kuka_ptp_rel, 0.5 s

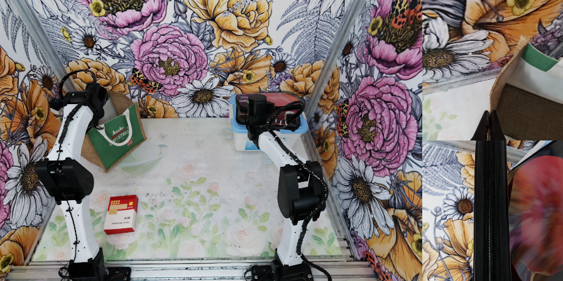R joints 9 109 88 1 39 93, 555 -312 264, 83 -49 -26, -31 -2 -95, 15. L joints 3 127 137 -85 -47 -65, 449 447 247, 15 73 -66, 96 -26 -6, 5. Camera -139 -67 879, 65 -1 -76, -1 -100 0

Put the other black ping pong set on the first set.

R: PTP_REL {A1 0.07, A2 0.67, A3 -3.30, A4 4.11, A5 0.25, A6 -0.34}
R: GRIP(0.0)
L: PTP_REL {A1 -0.11, A2 -1.49, A3 -4.54, A4 3.40, A5 -0.17, A6 -0.02}
L: GRIP(0.0)
